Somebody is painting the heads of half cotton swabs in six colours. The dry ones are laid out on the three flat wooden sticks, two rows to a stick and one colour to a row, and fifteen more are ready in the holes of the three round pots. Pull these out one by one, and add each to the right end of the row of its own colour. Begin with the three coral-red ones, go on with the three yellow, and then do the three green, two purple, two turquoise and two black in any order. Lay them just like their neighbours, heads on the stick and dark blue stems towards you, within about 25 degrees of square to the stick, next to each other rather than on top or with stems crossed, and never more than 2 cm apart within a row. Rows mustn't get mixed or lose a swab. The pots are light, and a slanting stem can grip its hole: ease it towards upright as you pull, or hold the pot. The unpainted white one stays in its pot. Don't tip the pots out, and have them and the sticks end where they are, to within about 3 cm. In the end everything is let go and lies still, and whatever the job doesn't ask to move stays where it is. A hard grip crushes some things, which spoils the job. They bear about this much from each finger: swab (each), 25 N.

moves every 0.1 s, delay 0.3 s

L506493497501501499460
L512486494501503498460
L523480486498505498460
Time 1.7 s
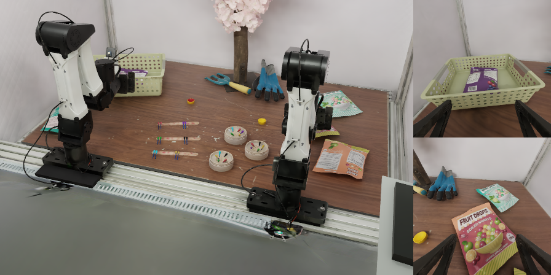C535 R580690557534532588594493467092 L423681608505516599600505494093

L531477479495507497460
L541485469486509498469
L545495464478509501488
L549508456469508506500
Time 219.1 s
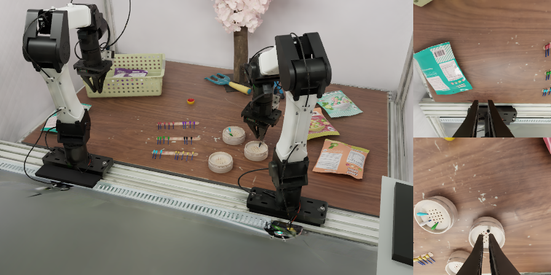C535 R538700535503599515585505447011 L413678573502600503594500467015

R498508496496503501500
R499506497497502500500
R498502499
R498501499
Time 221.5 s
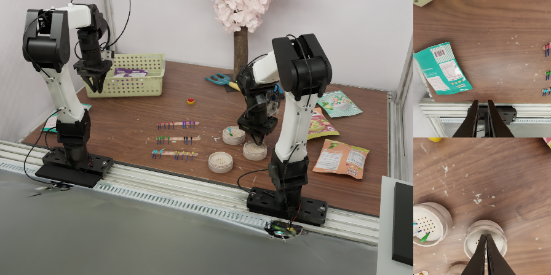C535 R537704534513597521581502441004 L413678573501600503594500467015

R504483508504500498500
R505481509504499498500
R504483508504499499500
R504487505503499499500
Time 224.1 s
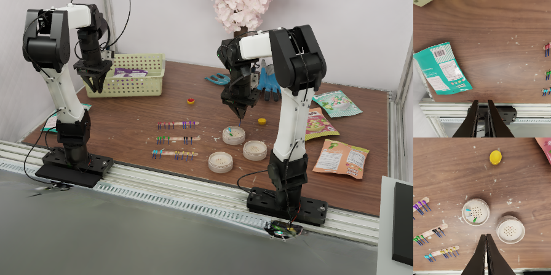C535 R521688545506597523591505458004 L413678573501600503594500467015

R440524491477475504500
R464531480477482500500
R481537476478487497500
R494533474481492496500
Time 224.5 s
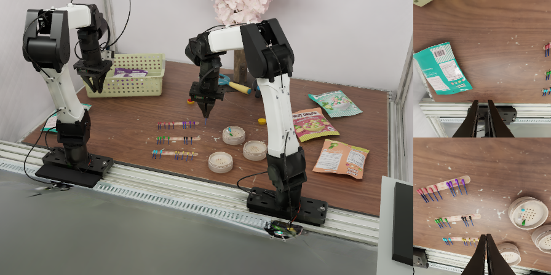C535 R496692553494600507599507484004 L413678573501600503594500467015

R498526477485495496500
R497515482490497498500
R496509486493498500500
R495508488494498500500
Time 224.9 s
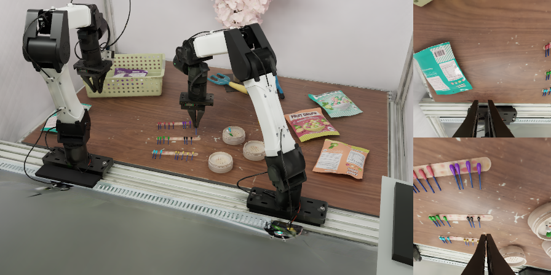C535 R490701551497599490600503496004 L413678573501600503594500467015

R495508488494498500500
R495509488494498500500
R495509488494499500500
R496509489494499500500
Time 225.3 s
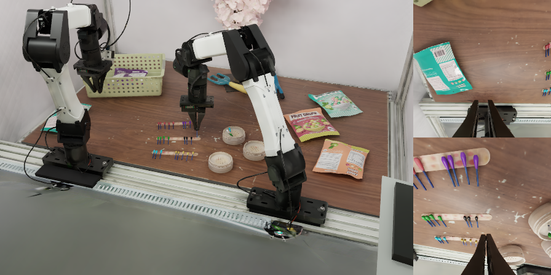C535 R490701550497599489600502496004 L413678573501600503594500467015

R497507492496499500500
R499503496
hold
hold
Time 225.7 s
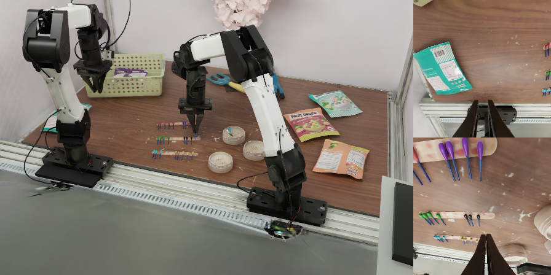C535 R489703548497599485600502497004 L413678573501600503594500467015

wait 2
R502505501500500498500
R503510503
R503513505501501497500
R502515508502501497500
R501514511504501497500
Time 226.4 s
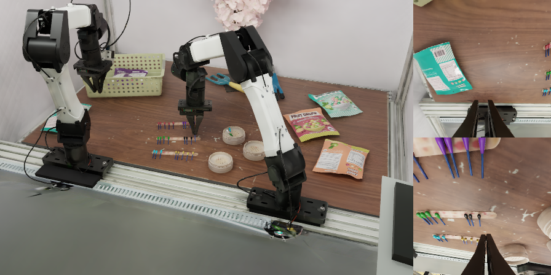C535 R489703547497599483600502498004 L413678573501600503594500467015

R501513513505501497500
R501511513506501497500
R501510512505501498500
R501510511505501498500
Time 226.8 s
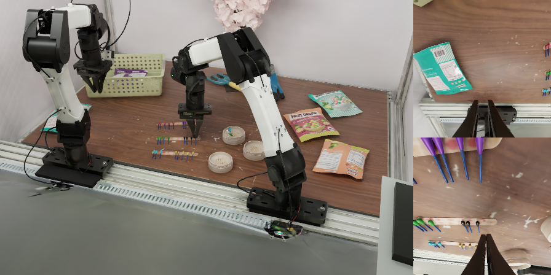C535 R489707548499598483600501498004 L413678573501600503594500467015

R501510509504501498500
R501506507503501499500
R501502505
R501502504
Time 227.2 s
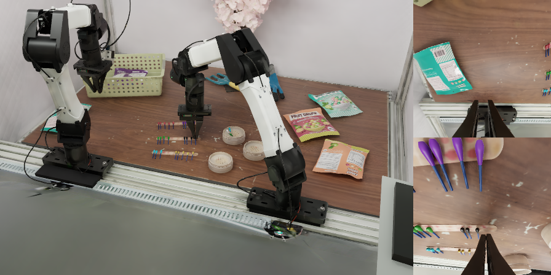C535 R489709549500599484600500498004 L413678573501600503594500467015

R501502504
R501502504
R501502504
R501502504
R501502504
R501502504
R501502503
R501502502
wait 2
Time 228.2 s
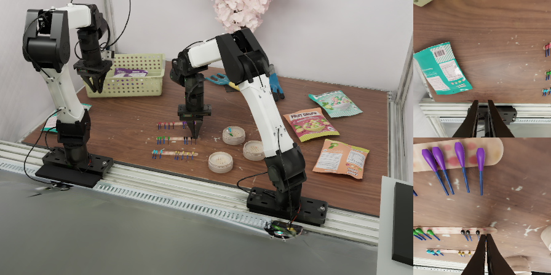C535 R489709550500599486600499498004 L413678573501600503594500467015

hold
hold
hold
hold
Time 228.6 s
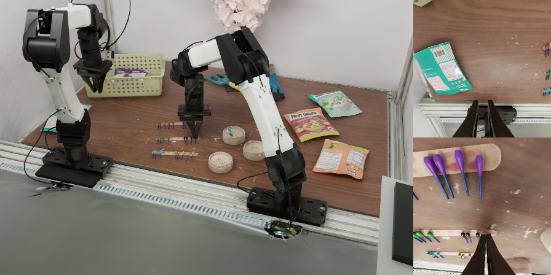C535 R489709551501599487600499497004 L413678573501600503594500467015

hold
hold
hold
R501500499499500500506
R501499499499500500506
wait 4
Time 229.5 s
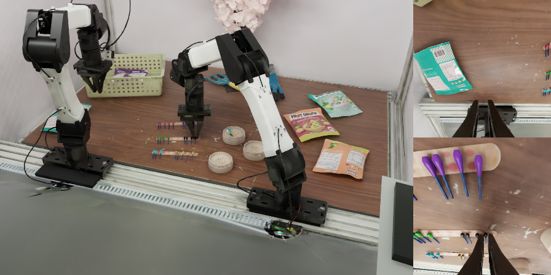C535 R489709551501599487600499497009 L413678573501600503594500467015

R499492502501500501500
R497484504504500503500
R496468507508500506505
R494451510512500509505
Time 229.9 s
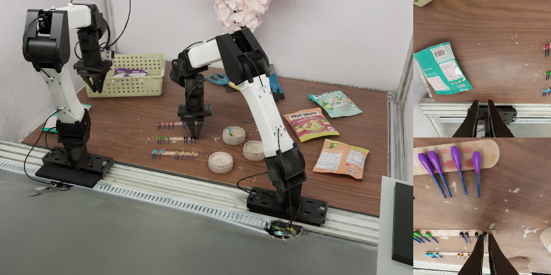C535 R490709550501599487600498497009 L413678573501600503594500467015

R503444510514485510500
R512444509514470509500
R524463503510451505500
R534481501508438501500
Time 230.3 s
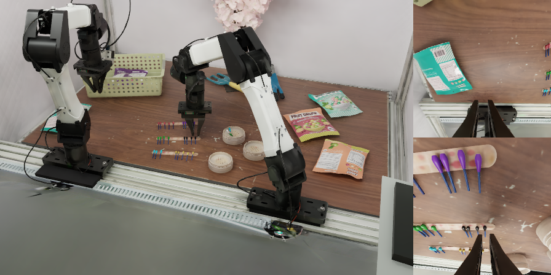C535 R489704551499600490600501498014 L413678573501600503594500467015

R538492499507429499500
R538492499508425499500
R533488503511422503500
R531485506512421505500
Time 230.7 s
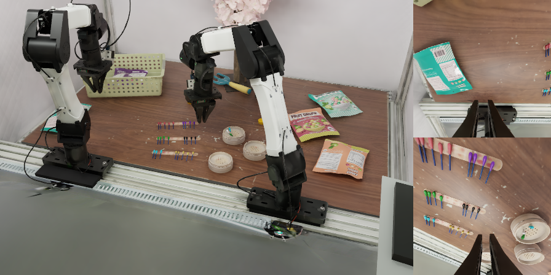C535 R498696549497600495588505547014 L413678573501600503594500467015

R529487507513421507500
R527491508512422508500
R520498506510431508500
R513503506509440508500
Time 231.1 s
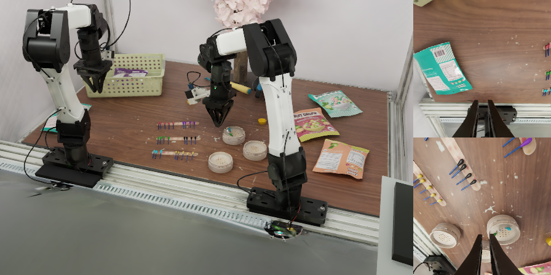C535 R510696548497600496535504594014 L413678573501600503594500467015

R502505506508456508500
R496503508508470507500
R493497510508483507500
R493494509507490506500
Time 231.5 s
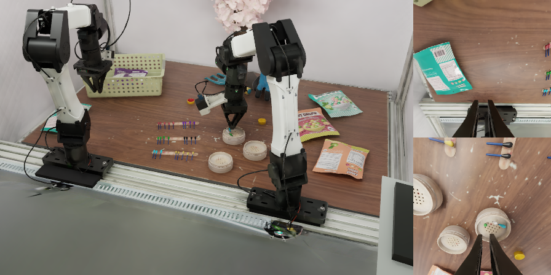C535 R517699547495600496483503599014 L413678573501600503594500467015

R495493507505495505500
R496492505504497505500
R496492504503498504500
R496492504503499504500
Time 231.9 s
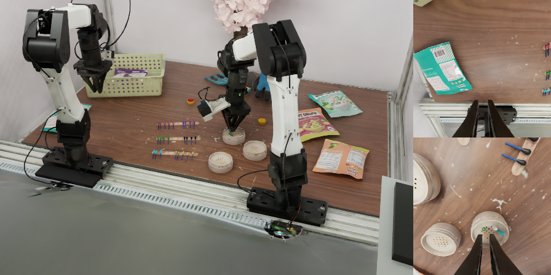C535 R517701548493600499465499594014 L413678573501600503594500467015

R497492503503499504500
R498493503503500503500
R499496502
R500499500
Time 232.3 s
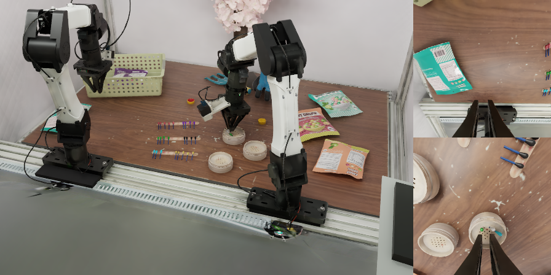C535 R516700549491600500463497593014 L413678573501600503594500467015

hold
hold
hold
hold
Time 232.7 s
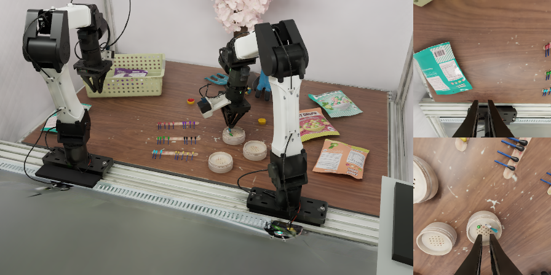C535 R515698550489599502463494593014 L413678573501600503594500467015

hold
R503503498499496498500
R506505497499491496500
R506509496497492495500
R507513495495494495500
R507517494494497495500
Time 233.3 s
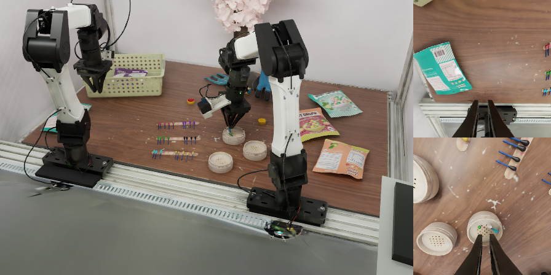C535 R515698550489599502462494592014 L413678573501600503594500467015

R506520494493498495500
R505518495494499495500
R504515496495499496500
R504512497496499497500
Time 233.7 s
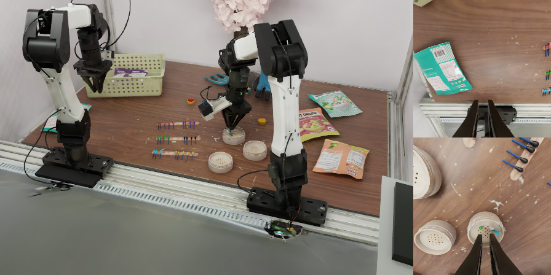C535 R516700549490599500457496590014 L413678573501600503594500467015

R503510497497499497500
R503509497497500497500
R503509497497500497500
R503509497497500497500
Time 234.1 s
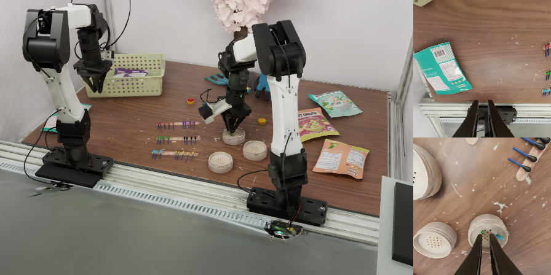C535 R516702548490600498456498590014 L413678573501600503594500467015

R503509497497500497500
R503508498497500497500
R502505498
R501501499
hold
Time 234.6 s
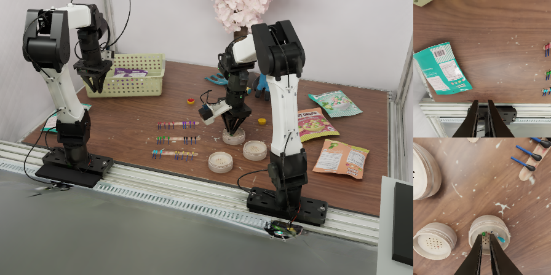C535 R517704548492600496456500590014 L413678573501600503594500467015

hold
hold
hold
R499499502
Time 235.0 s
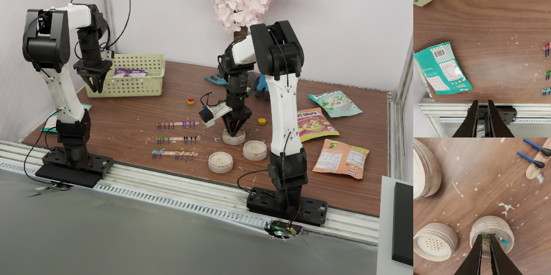C535 R517705548493600495456502590014 L413678573501600503594500467015

R499499502
R499499502
R499499502
R499499502
R500499502
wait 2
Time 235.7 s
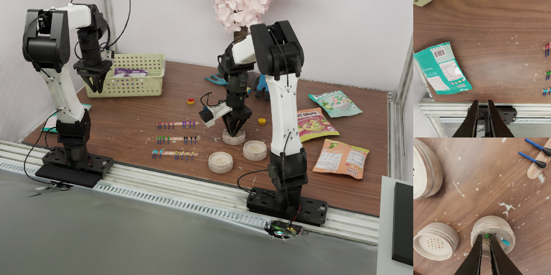C535 R517704547493600494456502590014 L413678573501600503594500467015

hold
R499500500500500500492
R499499500500500501492
hold
hold
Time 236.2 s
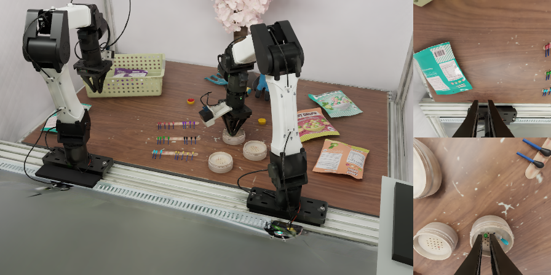C535 R517704548493600495456502590012 L413678573501600503594500467015

R499499499499500502500
R498498499498500504500
R499497499496500508500
R500497498495500511500
R501497498494499513500
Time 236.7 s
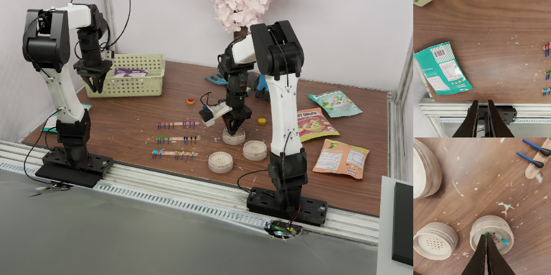C535 R517704548493600495456502590004 L413678573501600503594500467015

R499498497494498513500
R497498497494498513500
R495497496494498512500
R495496496495498510500
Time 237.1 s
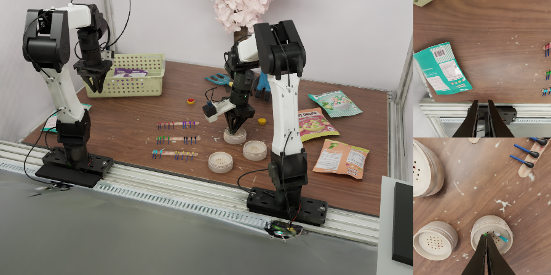C535 R518703548484598492458501591004 L413678573501600503594500467015

R494494495496498508500
R493492494497498505500
R493490494498498504500
R493489494498499503500
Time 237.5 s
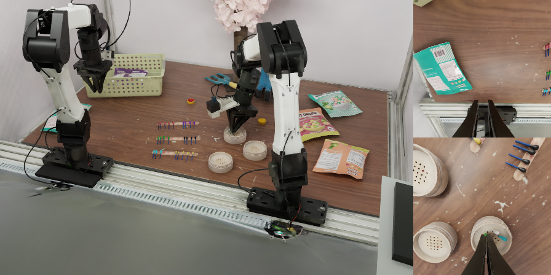C535 R518702549474596488458500591004 L413678573501600503594500467015

R493488494
R494490495
R495491495
R495493495
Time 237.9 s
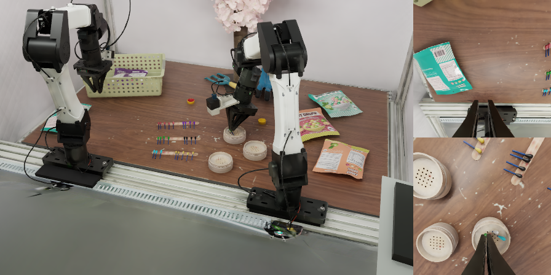C535 R517700548472595486457500590004 L413678573501600503594500467015

R495493496
R495493496
R495493496
R496494497
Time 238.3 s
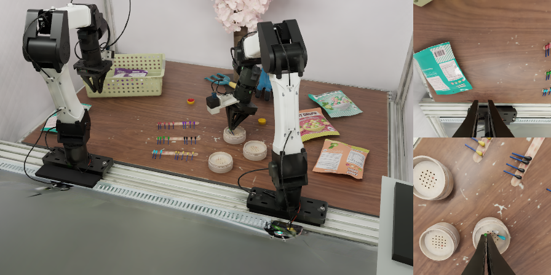C535 R516699548472595485457501590004 L413678573501600503594500467015

R497494498
R499496500
R500498500
hold
hold
